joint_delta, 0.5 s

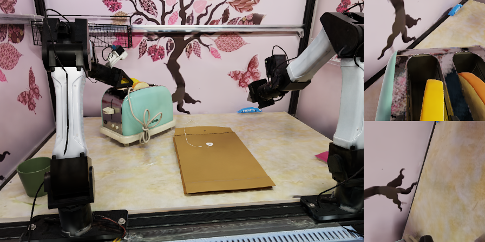R joints 5 98 55 15 -7 77, 485 -242 148, 86 19 -46, -41 -27 -87, 0. L joints 8 123 107 -29 55 38, 547 241 212, 51 -75 -42, -82 -57 2, 36. Camera -436 137 399, 93 -11 -34, -11 -99 0

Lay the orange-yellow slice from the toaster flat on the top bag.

L500500496511502495490
